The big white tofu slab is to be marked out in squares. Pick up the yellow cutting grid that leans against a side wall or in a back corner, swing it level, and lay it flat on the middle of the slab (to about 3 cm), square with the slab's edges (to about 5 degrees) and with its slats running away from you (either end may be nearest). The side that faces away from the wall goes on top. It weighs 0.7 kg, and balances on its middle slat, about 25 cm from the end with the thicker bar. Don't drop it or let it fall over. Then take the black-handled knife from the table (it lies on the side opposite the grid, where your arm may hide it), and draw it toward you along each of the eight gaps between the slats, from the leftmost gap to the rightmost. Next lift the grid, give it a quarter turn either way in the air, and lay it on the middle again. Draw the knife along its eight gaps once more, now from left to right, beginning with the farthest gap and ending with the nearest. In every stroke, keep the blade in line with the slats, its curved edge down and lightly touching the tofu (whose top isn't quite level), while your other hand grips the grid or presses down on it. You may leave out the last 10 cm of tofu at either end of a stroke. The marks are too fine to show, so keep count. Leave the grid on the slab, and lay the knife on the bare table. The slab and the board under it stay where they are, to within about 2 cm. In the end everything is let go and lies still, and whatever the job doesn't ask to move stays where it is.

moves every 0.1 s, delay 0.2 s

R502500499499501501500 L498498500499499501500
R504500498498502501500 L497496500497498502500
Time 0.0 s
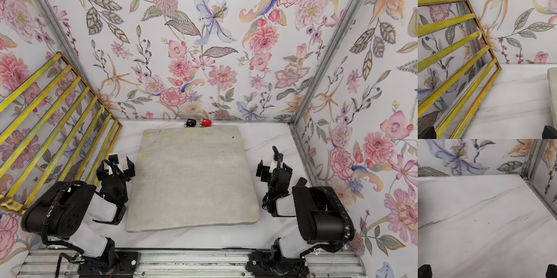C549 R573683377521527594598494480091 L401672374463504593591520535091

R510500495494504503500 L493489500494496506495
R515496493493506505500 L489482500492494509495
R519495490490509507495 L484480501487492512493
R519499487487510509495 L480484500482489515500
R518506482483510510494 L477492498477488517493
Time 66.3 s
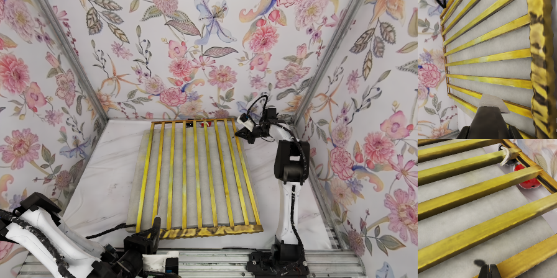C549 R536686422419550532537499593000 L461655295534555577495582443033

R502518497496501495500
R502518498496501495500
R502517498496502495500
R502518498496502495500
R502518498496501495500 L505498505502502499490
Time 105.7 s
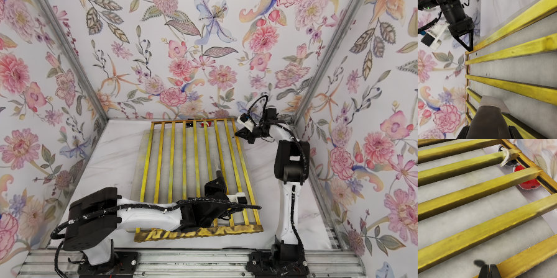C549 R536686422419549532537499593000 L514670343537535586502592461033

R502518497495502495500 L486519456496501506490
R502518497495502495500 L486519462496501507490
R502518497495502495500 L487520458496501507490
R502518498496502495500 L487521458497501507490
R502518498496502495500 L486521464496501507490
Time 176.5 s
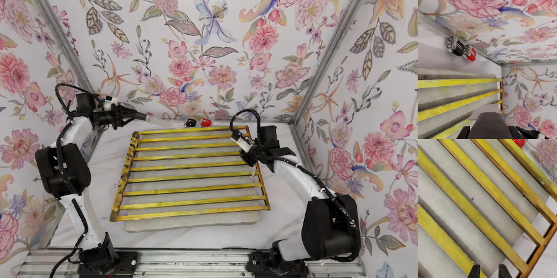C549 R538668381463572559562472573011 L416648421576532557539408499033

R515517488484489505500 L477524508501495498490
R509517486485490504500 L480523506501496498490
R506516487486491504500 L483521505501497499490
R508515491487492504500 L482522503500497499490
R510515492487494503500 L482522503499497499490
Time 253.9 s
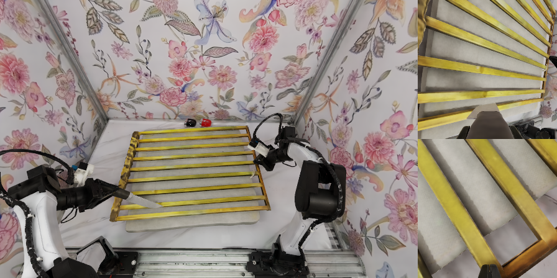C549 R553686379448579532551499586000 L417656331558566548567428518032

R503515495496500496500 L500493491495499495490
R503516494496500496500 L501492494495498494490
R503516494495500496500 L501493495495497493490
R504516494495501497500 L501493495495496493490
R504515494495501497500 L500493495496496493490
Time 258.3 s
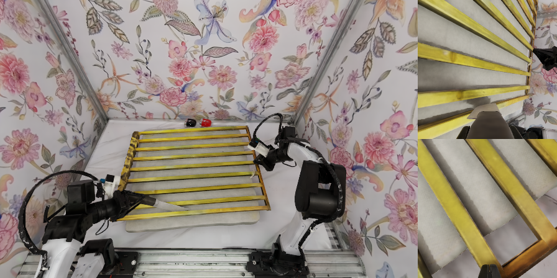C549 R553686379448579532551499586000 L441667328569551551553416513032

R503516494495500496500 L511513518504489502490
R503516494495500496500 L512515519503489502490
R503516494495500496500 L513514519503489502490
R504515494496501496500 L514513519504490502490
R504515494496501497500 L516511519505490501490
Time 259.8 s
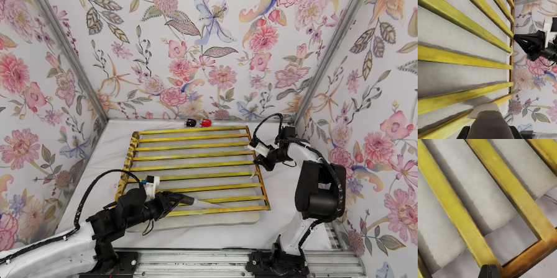C549 R553686379448579532551499586000 L476669329576540550545411504033

R503515494496500496500 L526504510505493501490
R503516494496500496500 L525505510504493501490
R503516494495500496500 L525506509503493502490
R503515494495500496500 L525509508503493504490
R503515494495500497500 L525511507502494505490
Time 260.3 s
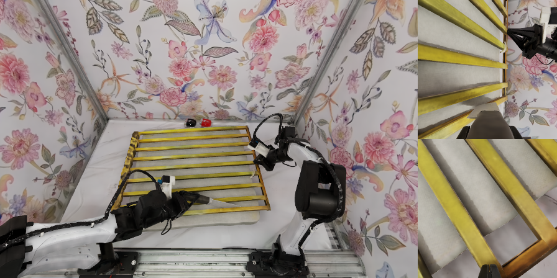C549 R553686379448579532551499586000 L490670330577539551543410503033

R503515494496500497500 L520513506502494506490
R503515495496500496500 L514516505501495507490
R503515494496500496500 L507509504502496505490
R503516494495500496500 L503502504503497503490
R504515494495501497500 L500479506504496501490
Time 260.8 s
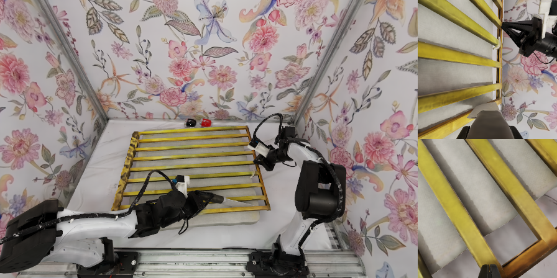C549 R553686379448579532551499586000 L502669330577539551543410503033

R503515494495500497500 L501457508505495499490
R503515494496500497500 L500459508505495499490
R503515494496500496500 L499464507506496496490
R503516494496500496500 L498477507506496496490
R503516494495500496500 L498486506505495497490
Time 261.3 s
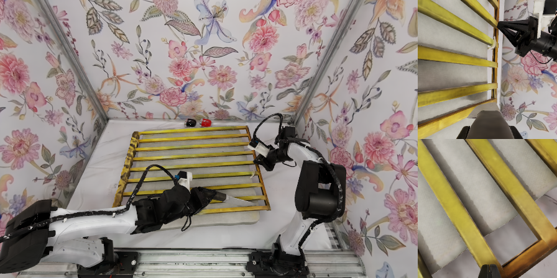C549 R553686379448579532551499586000 L504662330576541551546411504033

R503516494495500496500 L499483507506495496490
R503515494495500496500 L500480508507495494490
R503515494496500497500 L500480509506495494490
R503515494496500497500 L501480508506496494490
R504515494496500496500 L501483506505497494490
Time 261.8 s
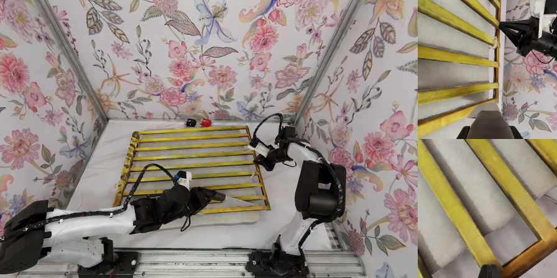C549 R553686379448579532551499586000 L503663330574543551548412504033

R503516494495500496500 L502488504503498496490
R503516494495500496500 L502493502501500497490
R503515494495500496500 L501498500
R503515494496501497500
R503515495496501497500 L501501498
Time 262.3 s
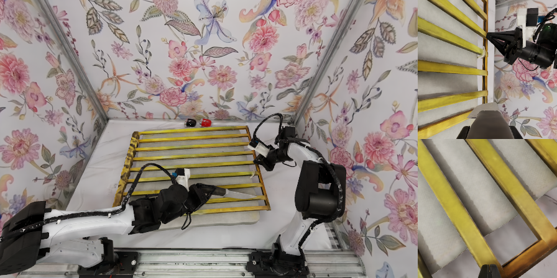C549 R553686379448579532551499586000 L503659332574537556543410501033

R504515494496500497500 L501501498
R503516494495500496500 L501501498
R503516494495500496500
R503516494495500496500
R504515494496501496500
R503515494496500497500
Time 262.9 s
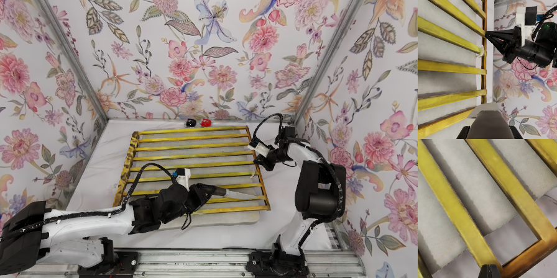C549 R553686379448579532551499586000 L503659332575536555543410501032

R503515494495500497500
R503515494495500497500
R502508495497500497500 L498500500499499502490
R502501497500500497500 L497500499499499504490
R501486499505500497500 L495495500498499503490
R500472501509500498500 L493492501497497503490
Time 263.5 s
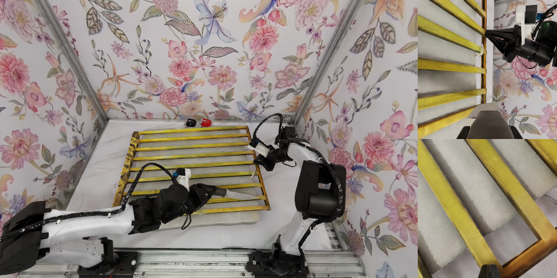C549 R553686379448579532551499586000 L503658332575537555543410501032

R500467501510500498500 L493494501497497503490
R499463501511500499514 L480497502493493501490
R499466499511500499506 L465502505489489499490
R498472499509499499500 L462505505489488499490
R498479498507499499500 L456510508487485498490
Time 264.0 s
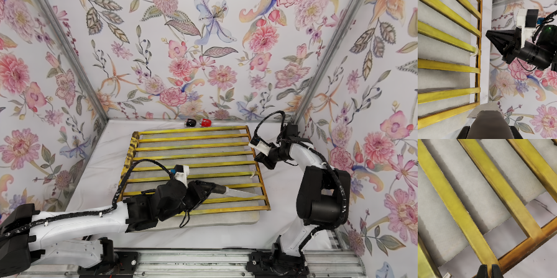C549 R553679379449578537551492586006 L501652331575537555542409504032

R498486498505499499505 L454521508485485499490
R498489497503499500505 L455528508485485501490
R498489497503499500505 L453526508484485500490
R497488496504499500500 L453523507483485498490
R497488497504499500500 L460523505485487499490
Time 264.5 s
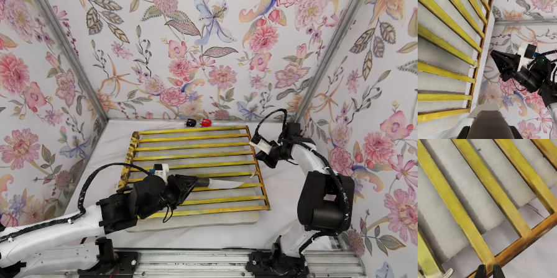C549 R553676378450577540551489585005 L487647334570537562531407521032

R498488497505499499500 L460523504484487498490
R498487497505499499500 L459525503482486498490
R498488497504499500500 L464526503484488499490
R498488498505500499507 L462525502483487498490
R498488497505499499507 L460525502482487498490
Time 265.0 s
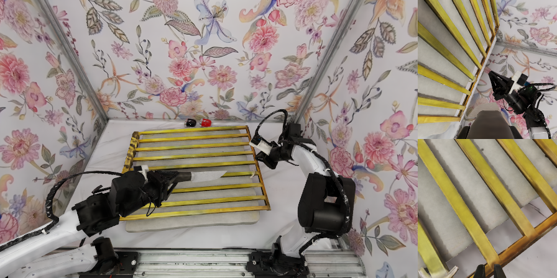C549 R553675377450577540551488585006 L469645338561539569515409538032

R498488498505499500500 L466526502483488499490
R498487499505499499500 L464524501483487498490
R498488498505499499500 L464521499482487496490
R498488498504500500500 L469518500484489497490
R498488498505500500506 L467514499484488496490
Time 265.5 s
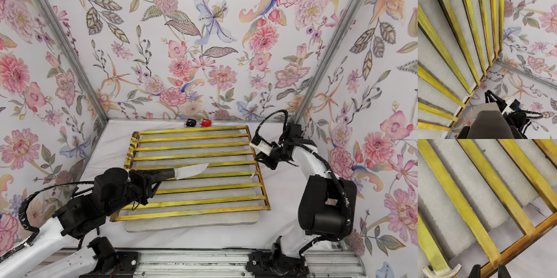C549 R553674376450576541551488585013 L455648340552546572502415553032

R498488498505499499505 L467512498484487494490
R498489498505499499500 L473512499486489496490
R498488499505499499500 L470514497485488495490
R498488498505500499500 L468514496483488494490
R498488497505500499506 L459512498482483493490
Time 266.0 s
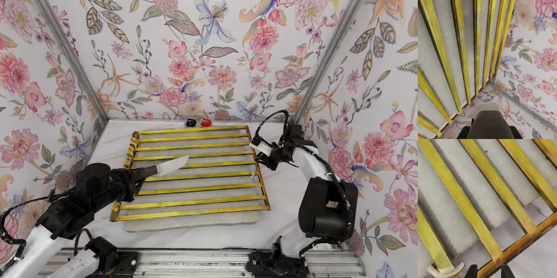C549 R553674375450576541551487585018 L442648342542551576487421560032

R499488497505500499506 L458511497482482492490
R499487498505500499506 L461513495482483491490
R499488498505500499500 L462516495481483490490
R499489499504499499500 L477517494484490492490
R499490498504500499500 L478515494485491492490
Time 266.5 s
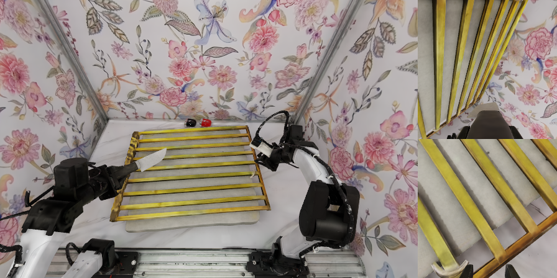C549 R552673374450576542551486585025 L423647343525558578464431563032

R499489498504500499500 L474514494485489491490
R498489498504500500500 L476512495487490492490
R499489498505500499506 L474513495487489492490
R498490497504499499506 L473515493487489491490
R498490498504499500500 L476514493488490491490
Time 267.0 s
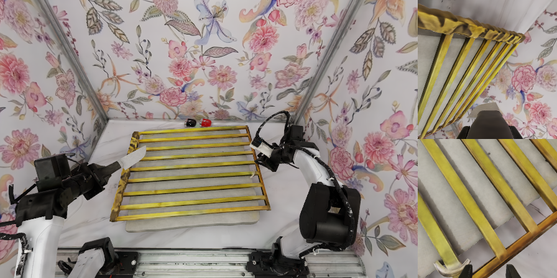C549 R552672373450576543551485585027 L410647343514565574446442561032

R499489499505500499500 L472515493487489491490
R498489498505500500500 L472517491487489490490
R498489497505499500500 L475516491488489490490
R498488499505499499506 L474520489487488489490
R498488499505499499506 L474523488486488488490
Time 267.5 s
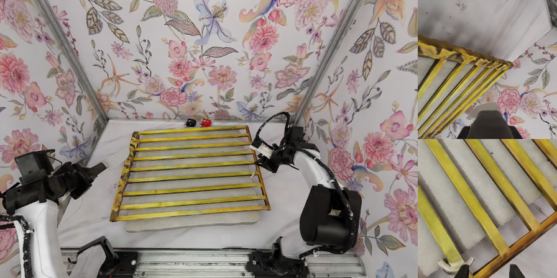C549 R552672372450576543551485585031 L396649343504572569431451554032

R498488499505499500500 L477521488487489489490
R498488498505500500500 L478525486486489488490
R498488497505500500500 L479530484484489486490
R498489497504499500500 L484527484485490487490
R498489498505499499506 L490530484484491486490
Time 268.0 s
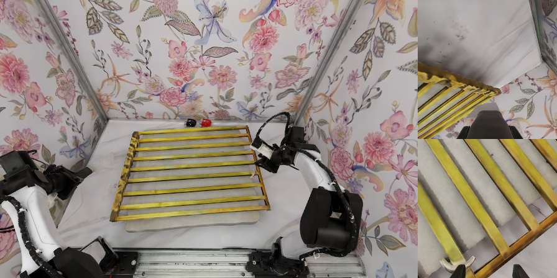C549 R552671371450575544551484585037 L383654341499580560419464546032

R498489498504499499506 L496531483484493486490
R498489498504499500500 L497532482484492485490
R498489498504500500500 L500528484486493487490
R498490498504500500500 L505525486487495487490
R498490498504499500500 L508523487488496488490
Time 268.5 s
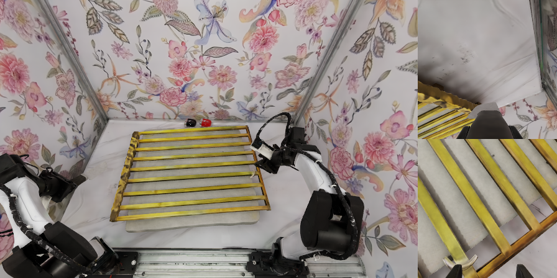C549 R552670370451575544550483585042 L376662338501587549412478541032

R498490499504499499500 L509524487488496487490
R498490499504499499500 L509523486488495487490
R498491499504499500500 L510523486488496487490
R500494499 L511523486488496487490
L511521486489496488490
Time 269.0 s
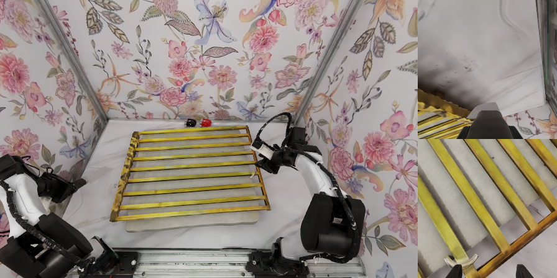C549 R552668370451574546550481584042 L374666338504590543410485541032

L511519487490496488490
R498500500 L512519488491497489490
L512518488492497489490
L512517488492498489490
L512516488492498490490
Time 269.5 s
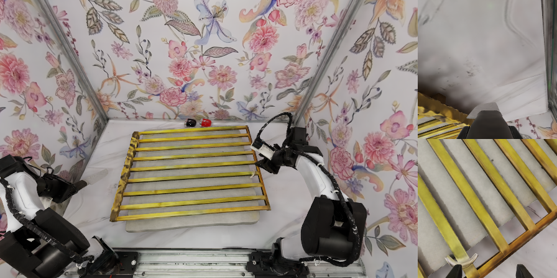C549 R552668369451574547550480584042 L374668338506591541409488540032

L512516488492498490490
L512515488493498490490
L512515488493498490490
L512514488493498491490
L511511491495498492490
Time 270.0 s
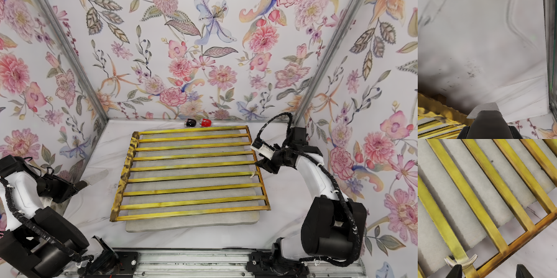C549 R552668370451573547550480584042 L374669337507591540409490540032

L508506494497499495490
L504502497498499497490
L502500499
hold
hold
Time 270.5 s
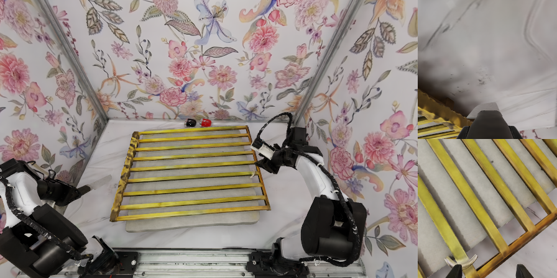C549 R551668370450573547550480584042 L377672335513593535408498538032

L500499502
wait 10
L499506500501500501507
L499512500
L500521500
L501527499
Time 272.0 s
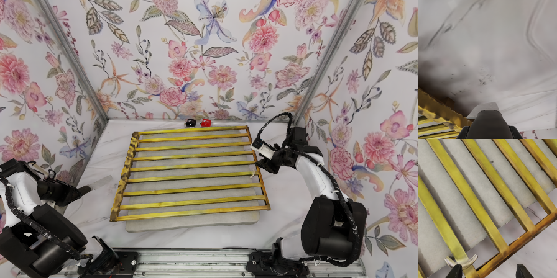C549 R551668370450573547550480584042 L377673335513593535407499538033

L500528500
L498528501
L497528502
L497529502
L497532500
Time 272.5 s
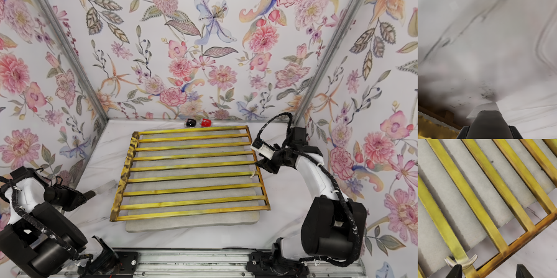C549 R551668370450573547550480584042 L377683335514592535407499538033

L497533498
L498533497
L498532496497500502500
L498525496497500502500
L498523495497500502500
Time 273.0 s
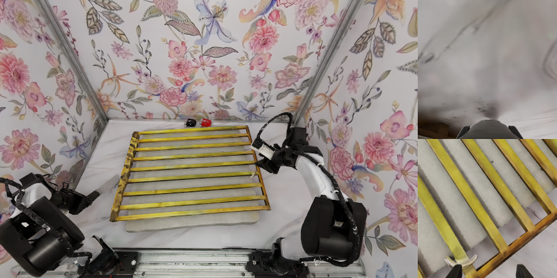C549 R551668370450573547550480584042 L377693336514592537408499538033

L498521494497500502500
L499522494497500501500
L499520494496500501500
L500518493496500501500
L500516493496500501500
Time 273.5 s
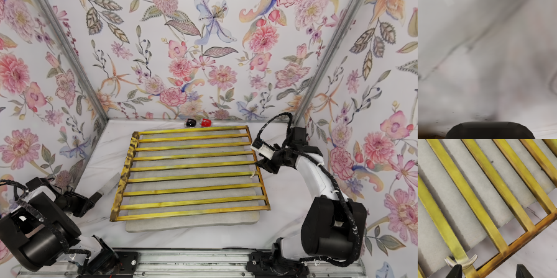C549 R551668370450573547550480584042 L377699336514591538408498538033

L501516492496500501500
L501517492496500501500
L501516492496500501500
L501513492496500501500
L502510492496500501500
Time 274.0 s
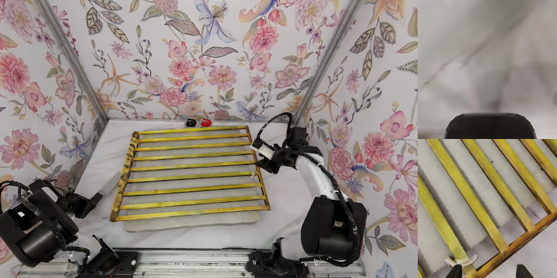C549 R551668370450573547550480584042 L376703337514591538408498538033

L502508491496500501500
L502508491496500500500
L502508491495500500500
L502507492496500500500
L502506492496500500500
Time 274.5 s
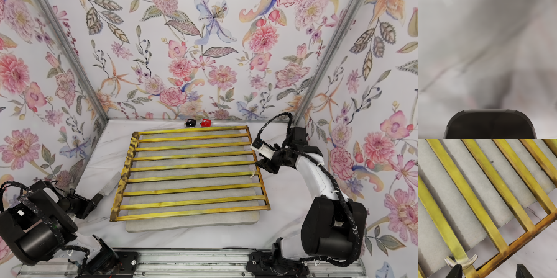C549 R551668370450573547550480584042 L376704337513591539408497538033

L502505492496500500500
L502503494497500500500
L501502495
L501501496
L501500498
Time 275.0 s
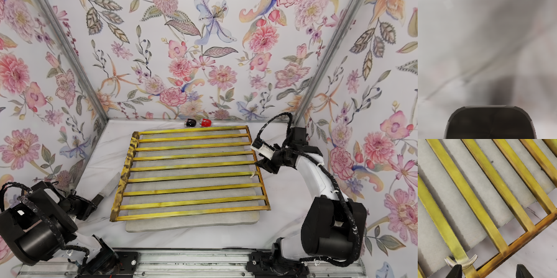C549 R551668370450573547550480584042 L377705335513592537407498538033

hold
hold
hold
hold
hold
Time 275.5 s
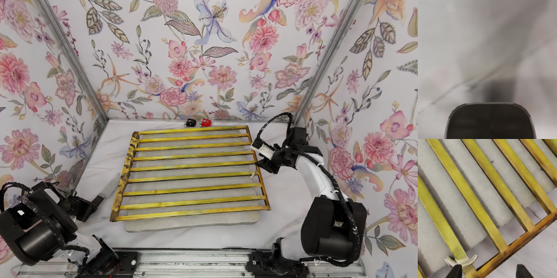C549 R551668370450573547550480584042 L377706335513593535407499538033

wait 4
L500499501500500500522
L500500501500500500522
L499499502501500500514
L498499503
L498499503
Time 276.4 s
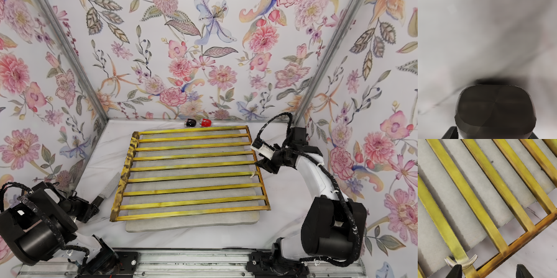C549 R551668370450573547550480584042 L377706334513593534408499538054

L498499503
L497495501
L497491499
L496480496
L495470495
L494453494502500501505
L496444493502501501505
L501440491
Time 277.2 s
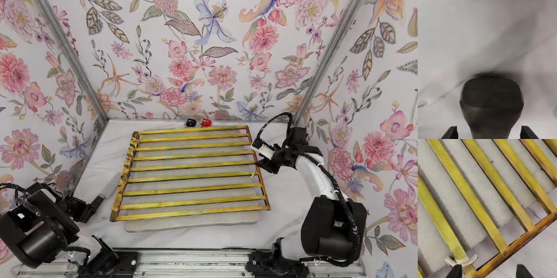C549 R551668370450573547550480584042 L375701332513593534407499537055

L506441490
L510454491499501496500
L511465492498501496500
L511480493498501496500
L508488495499501497500
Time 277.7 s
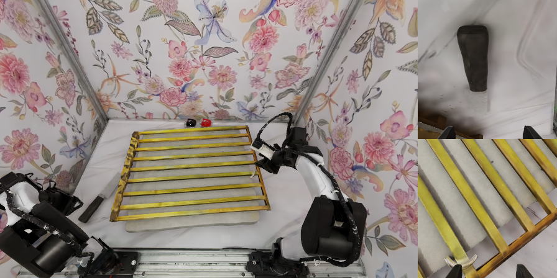C549 R551668370450573547550480584042 L372681331510593536407495537059

L505492497
L502493499
L501493501
L500493501
L500493502
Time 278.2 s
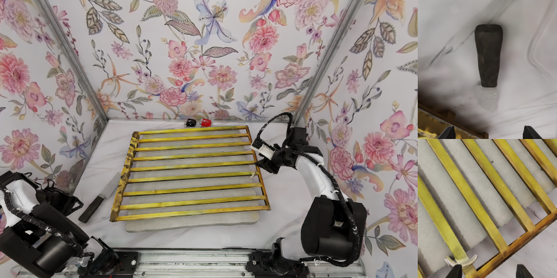C549 R551668370450573547550480584042 L375679329514593533408500538059

L500495501
L500497501
hold
hold
hold
